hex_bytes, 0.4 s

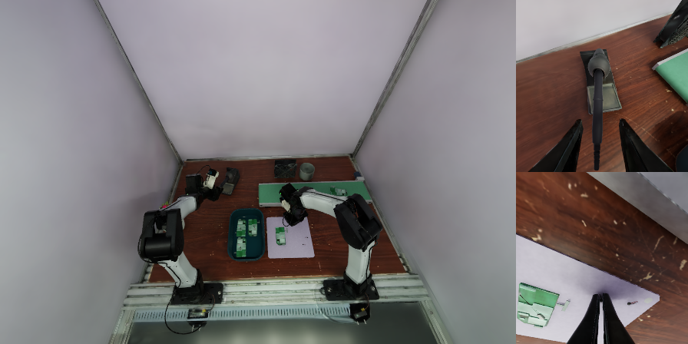R 148 882 401, 0 100 1, 88 0 48, 3. L -242 798 558, 33 64 70, 91 0 -43, 47. Camera 898, -3 77 64, 100 3 0

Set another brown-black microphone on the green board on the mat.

7C65EC6C88348538B7FFF80080080080080080072D
